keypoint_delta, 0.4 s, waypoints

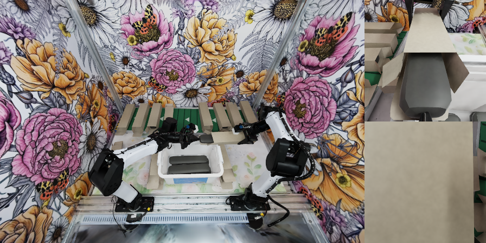R 304 672 474, -58 81 9, -10 -19 98, 70. L 66 639 444, 93 35 13, 12 7 -99, 0. Camera 853, -2 74 67, 100 3 0

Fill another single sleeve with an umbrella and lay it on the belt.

R492500501503501505500502491 L562499506496513501493513509
